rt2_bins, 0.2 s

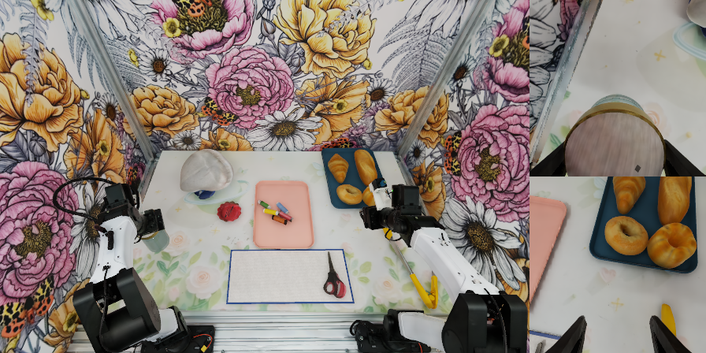R 339 -295 140, 66 11 -75, 17 -99 0, 59. L 297 440 133, 42 16 -89, 35 -94 0, 82. Camera -131 53 886, 65 0 -76, 0 -100 -1

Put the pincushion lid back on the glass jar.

0 128 128 128 128 128 128 92 132 130 127 128 128 128 48
